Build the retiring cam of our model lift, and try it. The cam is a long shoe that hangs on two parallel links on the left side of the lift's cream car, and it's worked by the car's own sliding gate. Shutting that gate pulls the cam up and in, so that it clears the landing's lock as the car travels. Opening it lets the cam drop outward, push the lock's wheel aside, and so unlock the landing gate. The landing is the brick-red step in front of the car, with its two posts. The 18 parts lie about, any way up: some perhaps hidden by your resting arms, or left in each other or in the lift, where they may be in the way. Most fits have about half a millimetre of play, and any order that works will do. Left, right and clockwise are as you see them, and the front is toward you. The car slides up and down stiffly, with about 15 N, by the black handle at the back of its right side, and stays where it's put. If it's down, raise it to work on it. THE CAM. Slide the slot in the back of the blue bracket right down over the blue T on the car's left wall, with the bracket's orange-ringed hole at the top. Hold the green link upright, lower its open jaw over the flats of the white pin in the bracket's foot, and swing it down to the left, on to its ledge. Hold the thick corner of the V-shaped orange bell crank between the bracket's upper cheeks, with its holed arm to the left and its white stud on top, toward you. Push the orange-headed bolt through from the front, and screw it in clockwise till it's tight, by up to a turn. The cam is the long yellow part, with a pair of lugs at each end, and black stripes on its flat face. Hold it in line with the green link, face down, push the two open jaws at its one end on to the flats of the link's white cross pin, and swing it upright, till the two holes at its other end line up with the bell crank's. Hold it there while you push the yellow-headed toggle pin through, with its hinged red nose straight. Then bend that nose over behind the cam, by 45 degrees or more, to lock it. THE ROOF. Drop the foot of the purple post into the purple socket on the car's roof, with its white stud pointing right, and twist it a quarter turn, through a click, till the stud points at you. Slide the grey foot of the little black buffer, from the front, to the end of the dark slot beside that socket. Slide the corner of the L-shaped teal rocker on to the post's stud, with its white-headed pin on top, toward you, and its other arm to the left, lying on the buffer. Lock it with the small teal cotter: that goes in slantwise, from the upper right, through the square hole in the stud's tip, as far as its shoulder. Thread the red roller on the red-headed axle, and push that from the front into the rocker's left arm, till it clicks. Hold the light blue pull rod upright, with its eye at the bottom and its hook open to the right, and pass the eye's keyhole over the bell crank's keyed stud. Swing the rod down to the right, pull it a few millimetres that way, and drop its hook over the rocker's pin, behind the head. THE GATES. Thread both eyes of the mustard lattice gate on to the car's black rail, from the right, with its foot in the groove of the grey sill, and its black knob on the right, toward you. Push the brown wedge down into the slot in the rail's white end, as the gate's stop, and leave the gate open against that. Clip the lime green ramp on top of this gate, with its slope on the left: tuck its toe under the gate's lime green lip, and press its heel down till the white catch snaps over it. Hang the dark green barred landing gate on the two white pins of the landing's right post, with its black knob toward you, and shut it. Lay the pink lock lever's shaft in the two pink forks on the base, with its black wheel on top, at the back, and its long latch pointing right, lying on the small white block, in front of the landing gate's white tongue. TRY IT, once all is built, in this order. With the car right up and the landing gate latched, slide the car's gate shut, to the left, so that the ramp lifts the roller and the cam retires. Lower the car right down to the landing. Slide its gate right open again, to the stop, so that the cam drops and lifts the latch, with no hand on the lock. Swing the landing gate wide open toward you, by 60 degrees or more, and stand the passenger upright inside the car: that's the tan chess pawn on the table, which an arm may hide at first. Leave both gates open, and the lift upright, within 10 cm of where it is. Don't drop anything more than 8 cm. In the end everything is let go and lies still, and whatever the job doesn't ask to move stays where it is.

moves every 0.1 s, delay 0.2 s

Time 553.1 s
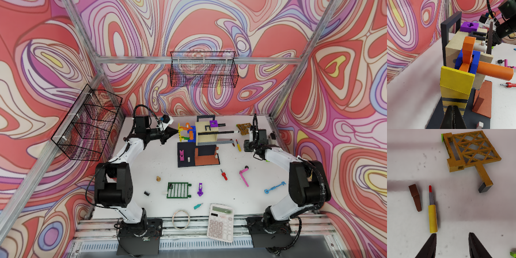C551 R586703387503576565600497498035 L481666383587531538540499408000

R488517496490493501500
R489514496492494501500
R490513496493495501500
R491513496493495501500
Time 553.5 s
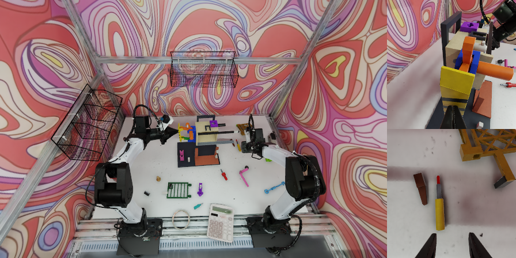C551 R582708387499582558600497506035 L481666383587531538540499408000

R491513497493496502500
R491512497493496502500
R492510497494496502500
R494508497495497501500
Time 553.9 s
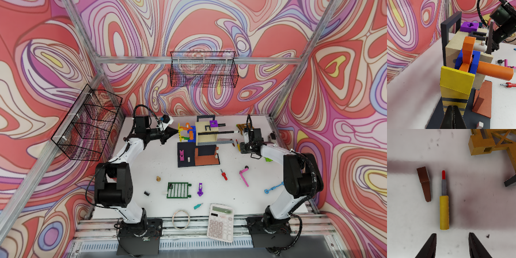C551 R581711386497584554600498509035 L481666383587531538540499408000

R495506497496498501500
R496505498496498501500
R496504498496498501500
R496504498497499501500
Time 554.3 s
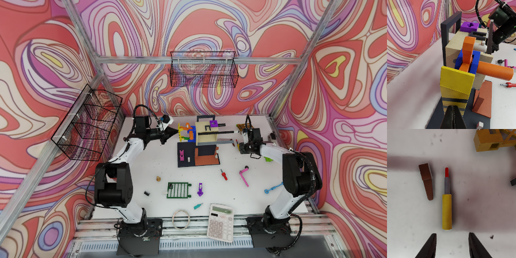C551 R580712386496585553599499510035 L481666383587531538540499408000

R497504497
R498504497
R499503498
R500502499
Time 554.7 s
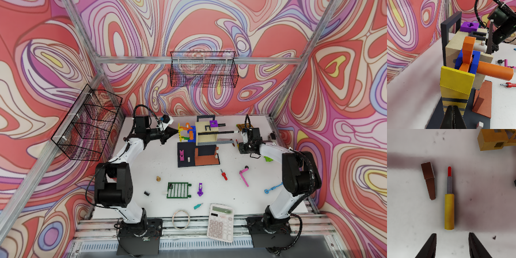C551 R579713386495586551599499512035 L481666383587531538540499408000

hold
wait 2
R499506505
R499512508
R498512509
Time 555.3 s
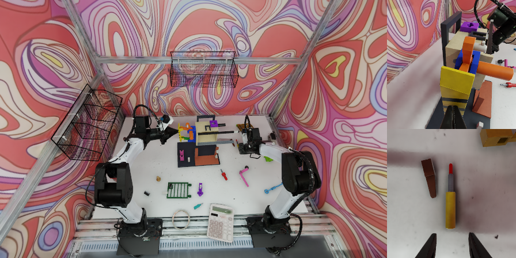C551 R579713385494586550599500512035 L481666383587531538540499408000

R498509511
R498504513503500501500
R498502514504500501500
R498503513504500501500
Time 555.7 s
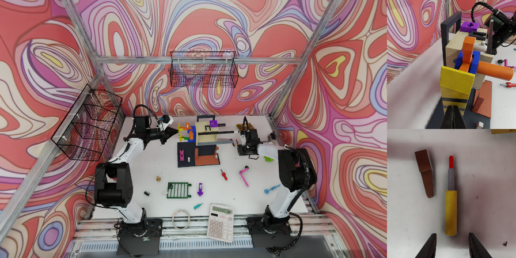C551 R579719386495588548599500512035 L481666383587531538540499408000

R499503511503500500500
R499503511503501500500
R499503511503501500500
R499501510503501500500
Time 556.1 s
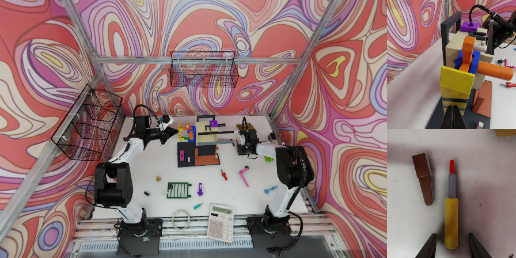C551 R578721388494588548599500512035 L481666383587531538540499408000

R500500507
R500500505
R501500503
R501500503
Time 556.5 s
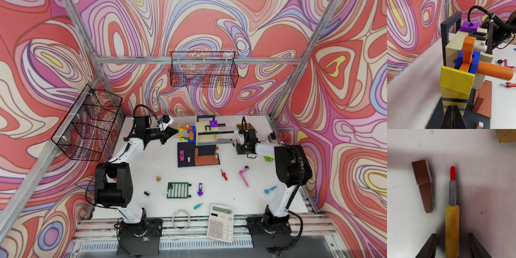C551 R578722390494587549599500513035 L481666383587531538540499408000

R501500503
R501500503
R501500502
hold
hold
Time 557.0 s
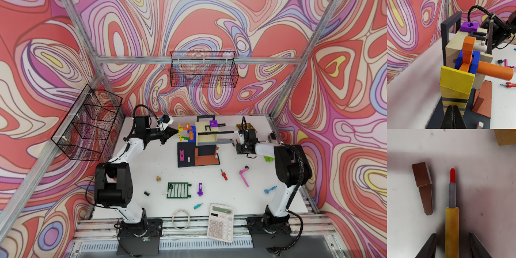C551 R578722390494586550599500512035 L481666383587531538540499408000

hold
hold
R500500500500500500464
R500500500500500500464
R500501499500500500486
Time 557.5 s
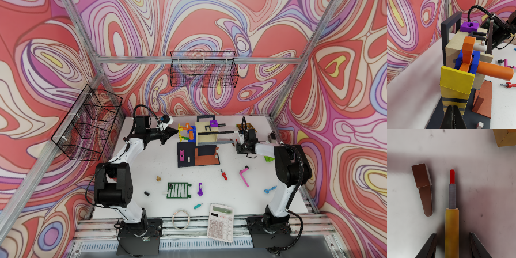C551 R578721391495586551599500511014 L481666383587531538540499408000

R500500499500499500487
R499500499500499500487
R499500499500499500487
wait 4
R500488499
R500476499
R506462500502502500490
R511450501505504500490
R519435502510507500490
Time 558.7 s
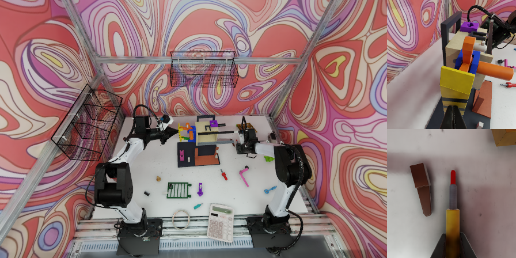C551 R578720390495587548599500511013 L481666383587531538540499408000

R527428502512510500490
R532422497513513500490
R536420493514514500490
R530418485514513500490
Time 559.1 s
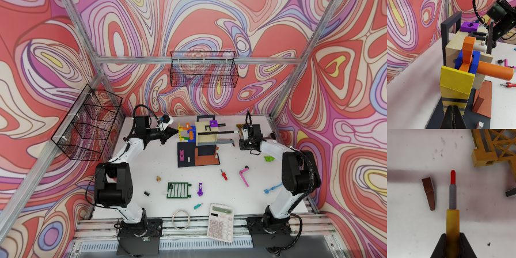C551 R581706390496583556600499508013 L481666383587531538540499408000

R525418480514511501490
R513420473513506501490
R505422469512502501490
R490429463510496501490
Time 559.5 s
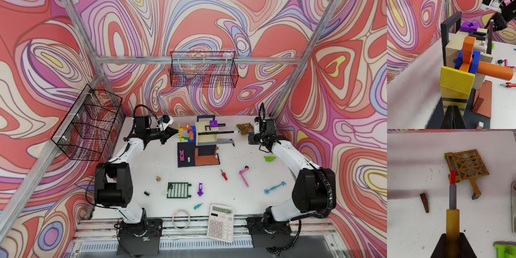C551 R588680386501573568600500498013 L481666383587531538540499408000

R479435460509491502490
R470449462506488502490
R468461465503486502490
R469469469502486502490
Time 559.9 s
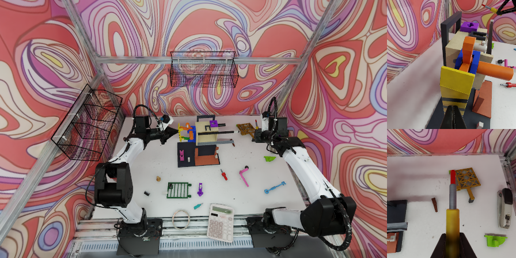C551 R585662378498566575600501502013 L481666383587531538540499408000

R478478476501489501490
R476477475501489502490
R474475473501488502490
R468471470502486503490
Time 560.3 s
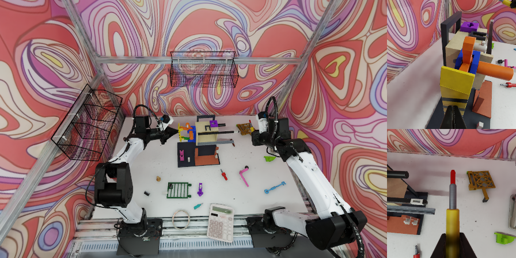C551 R574655369485566574599503517013 L481666383587531538540499408000

R476474474503489503490
R476476474502489504490
R474478473500489505490
R468476470499487506490
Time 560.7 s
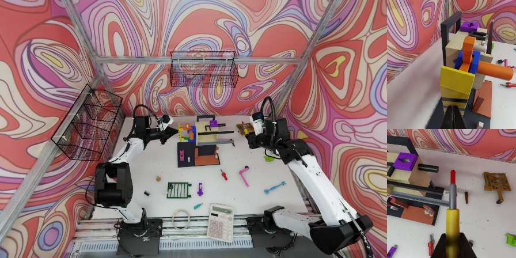C551 R564650363474566571595505530013 L481666383587531538540499408000

R476478474499491506490
R476480474497493507490
R473483473495493508490
R467482471493492509490
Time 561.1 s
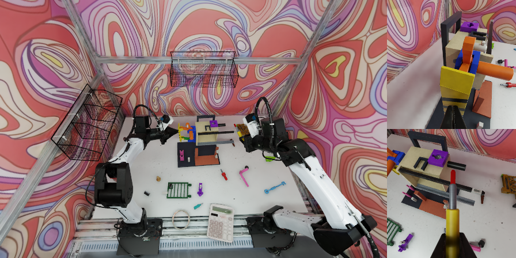C551 R554646356463567565590509542014 L481666383587531538540499408000

R475486478494495507490
R473491482491498508490
R469494484489500509490
R462493484488500510490
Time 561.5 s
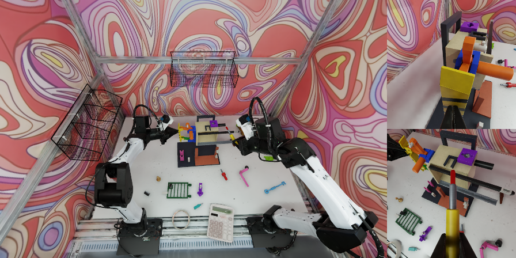C551 R544642349453568557585517549014 L481666383587531538540499408000

R472492489490502509490
R473494495490506510490
R470496500490508511490
R462498502489509512490
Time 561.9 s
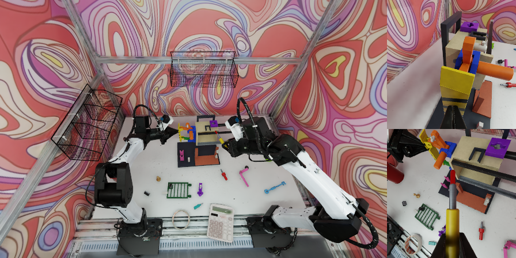C551 R533642345448570548583527549014 L481666383587531538540499408000

R470496505492508511490
R470496510494510512490
R469495513495512513490
R461497515495512514490
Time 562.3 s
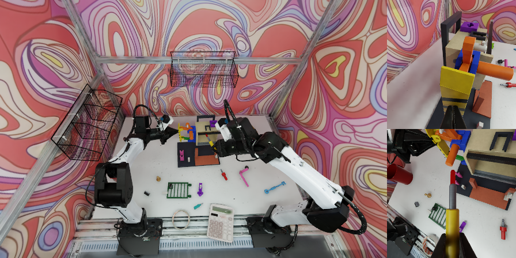C551 R521647344446573541583539540014 L481666383587531538540499408000

R469495515497511512490
R470496517497512513490
R469496519498512514490
R463500520497513515490
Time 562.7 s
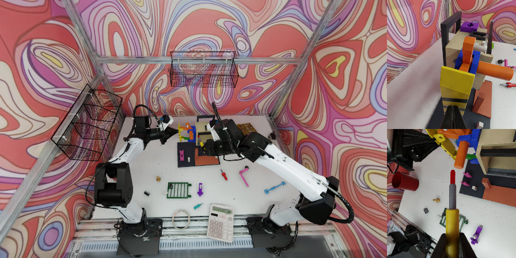C551 R510651347444572540583548529014 L481666383587531538540499408000

R470501517498511513490
R472503516497510512490
R476502515498510512490
R476505515498510511490
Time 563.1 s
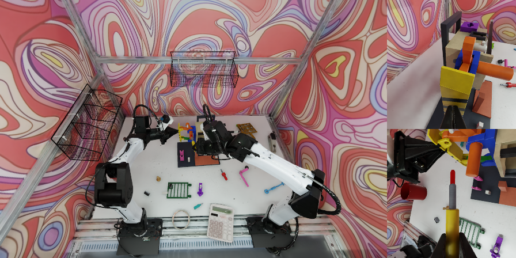C551 R500655350440569541579557520013 L481666383587531538540499408000

R478508513498509510490
R485505511499507508490
R489502510499506507490
R490500510500506506490
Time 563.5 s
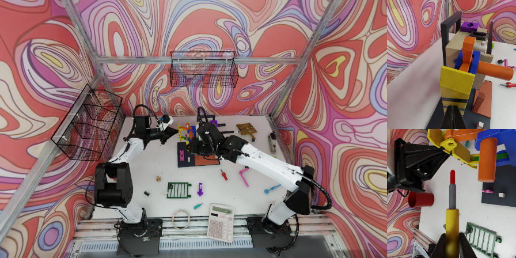C551 R493659352438566543576564512013 L481666383587531538540499408000

R490501509500505506490
R491503507500505505490
R492503507500504504490
R493503507500504504490
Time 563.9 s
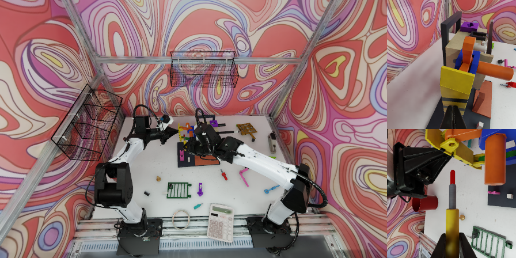C551 R490660354436564543573567509014 L481666383587531538540499408000

R493503507500504504490
R495502506500504503490
R497500505500504503490
R499499505501503502490
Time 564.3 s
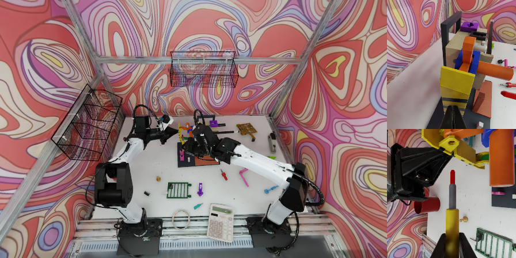C551 R488661355435563544572569507014 L481666383587531538540499408000

R500498505501503501490
R500499505
R500499504
R500499504
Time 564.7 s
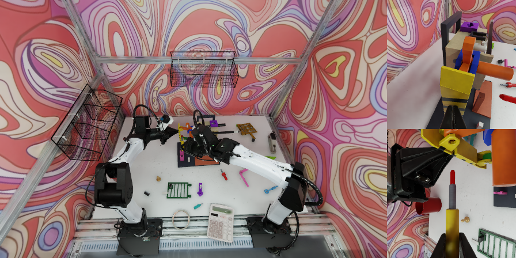C551 R488661355435562544571570506014 L481666383587531538540499408000

R500498503
R500498502
hold
hold
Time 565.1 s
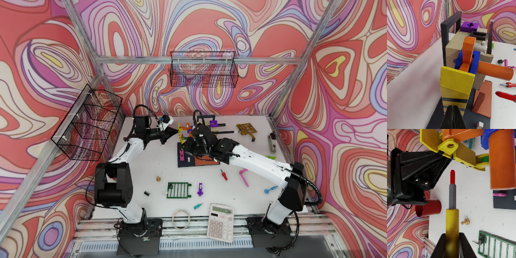C551 R488661356436562546571570505014 L481666383587531538540499408000

hold
R499499501
R498499502501500501490
R498499506
R498498509
R499498511
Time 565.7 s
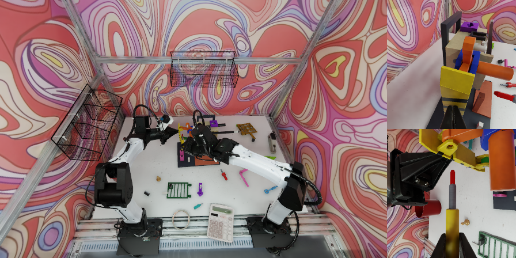C551 R488661356436561546571570505014 L481666383587531538540499408000

R499497512
R499492512
R500490513
R499490511
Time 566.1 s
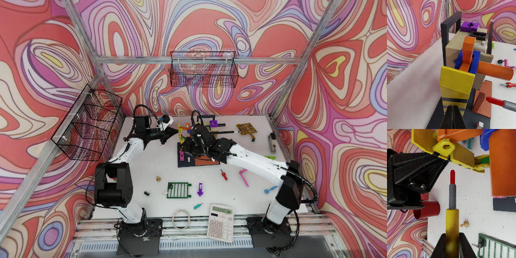C551 R487663358437562546572570504014 L481666383587531538540499408000

R499492507
R499494504
R500494502
R500493502
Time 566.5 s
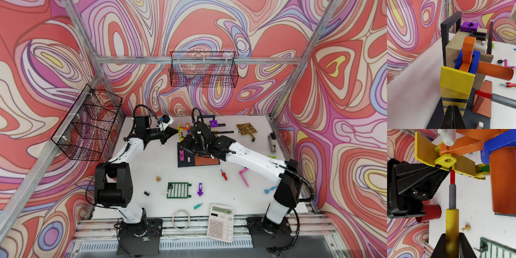C551 R487663360437562547571570504014 L481666383587531538540499408000

R500494502
R500493502
R501494502
R501496501
hold
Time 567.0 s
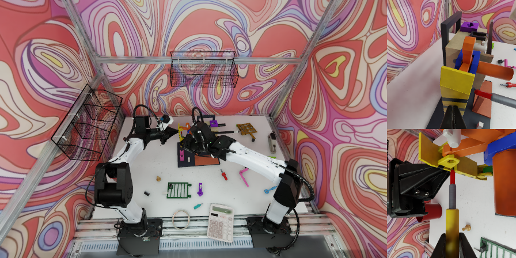C551 R486661361435561546570571506014 L481666383587531538540499408000

hold
hold
R502500501499500500490
R504500503498499500490
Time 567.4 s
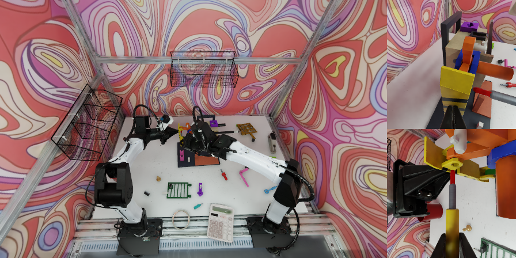C551 R486661361435560546570571506014 L481666383587531538540499408000

R504500503
R503501502
R500502500
R499503499
R500502499
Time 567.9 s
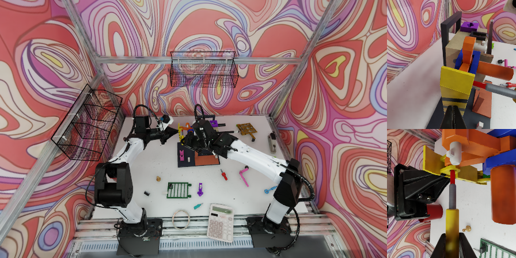C551 R488660362435561545570571506014 L481666383587531538540499408000

R500503499
R500502499
R500502500
hold
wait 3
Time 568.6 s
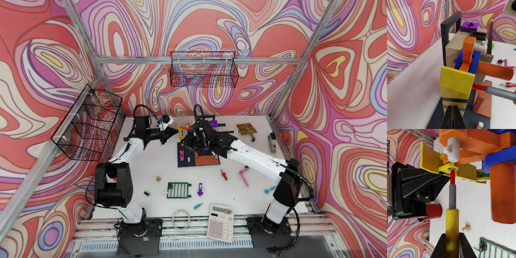C551 R488661362435561545571571506014 L481666383587531538540499408000

hold
R499500502501501501490
R498500503502501502490
R498500505503501503490
R497501506504502503490
R498504505503502502490
R500504503
R501504503
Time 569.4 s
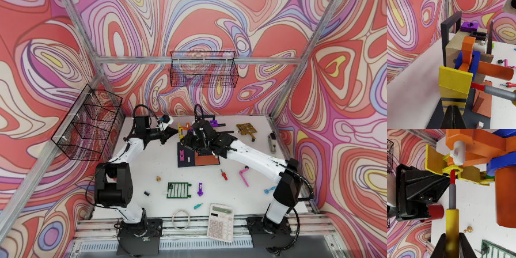C551 R487660363434559546569572507014 L481666383587531538540499408000

R501504503
R501504503
R502502503
R502500502
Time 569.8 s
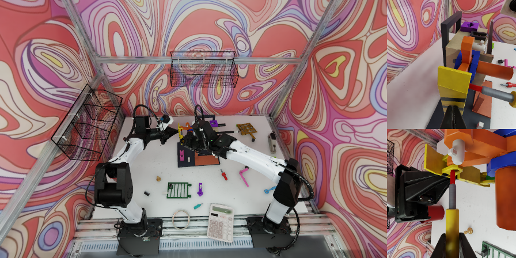C551 R487661364434558547569572507014 L481666383587531538540499408000

hold
hold
hold
hold
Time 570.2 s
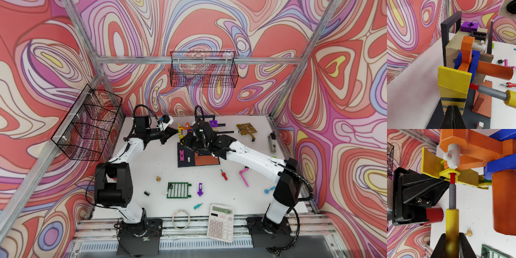C551 R487661364434558548569572507014 L481666383587531538540499408000

R500498502499500499490
R500498504498500497490
R500497506497499497490
R499497505498499497490
R500499504
R500499502
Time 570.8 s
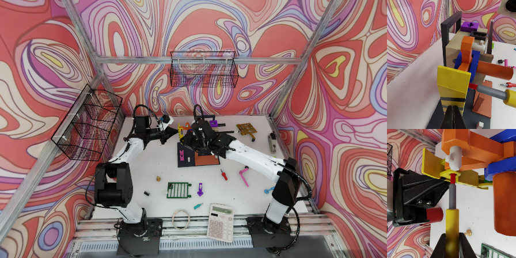C551 R487661365435560547570571506014 L481666383587531538540499408000

R499499502
R499499502
R499499502
R499499502
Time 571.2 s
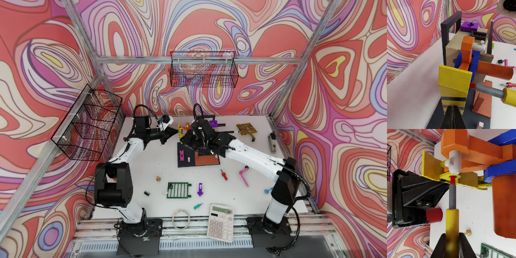C551 R487661365436560547570571506014 L481666383587531538540499408000

hold
hold
hold
hold
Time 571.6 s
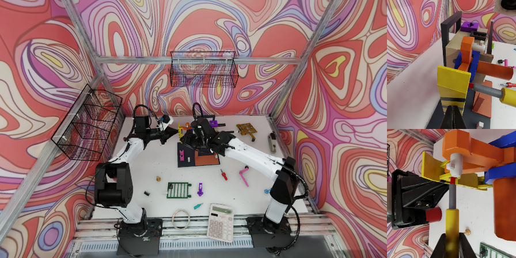C551 R487661365436561546571570506014 L481666383587531538540499408000

hold
R499500503
R500500506500501501490
R499500507
R499500508
R499500509
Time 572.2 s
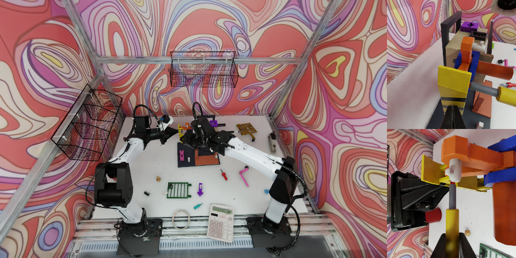C551 R487661366436561546571570506014 L481666383587531538540499408000

R500500508
R500500505
hold
hold
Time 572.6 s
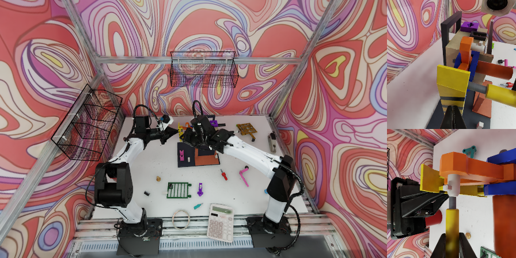C551 R486661369436561546571571506014 L481666383587531538540499408000

hold
R500500504
R500500508
R500500507
R500501508
R500501508
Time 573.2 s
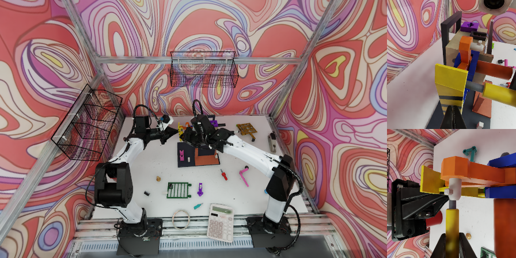C551 R486661370436561546571571505014 L481666383587531538540499408000

R500500508
R500500509
R500500509
R500501508
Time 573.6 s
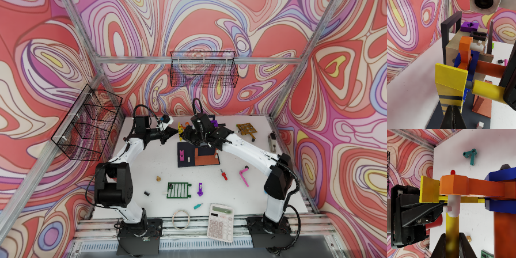C551 R486661373436561546570571505014 L481666383587531538540499408000

R500500505
R501500502
hold
hold
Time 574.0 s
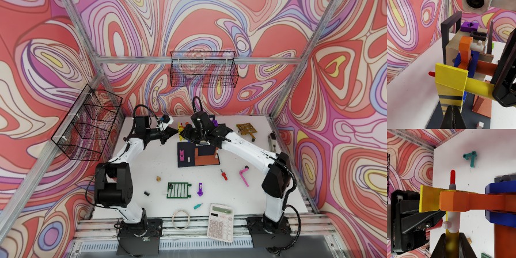C551 R486661374435561546570571505014 L481666383587531538540499408000

L495500498501506497500
L490499497502512494500
L487498496503516492500
L486496495504517491500
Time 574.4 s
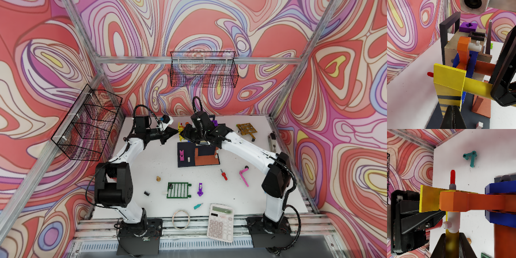C551 R486661374435561546570571505014 L480666383589529535537498407000

L491493493504516492500
L494491494503515493500
L497487503501511495500
L498485510500507496500
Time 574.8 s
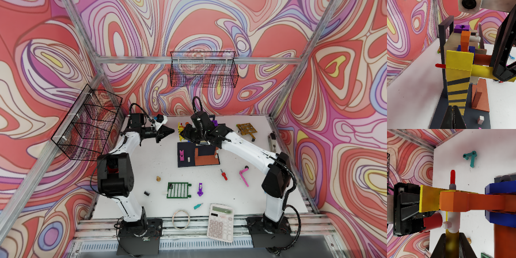C551 R486661374435561546570571505014 L476665384595522524524500403000

L499486511498504496500
L499488511497503497500
L502492509497502497500
L504495506497501498500
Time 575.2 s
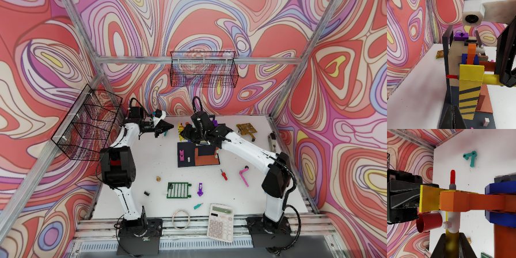C551 R486661374435561546570571506014 L475661390596521519519502402000

L505498501497501498500
L506498501497501498500
L509499500498501498500
L511499500498501498500
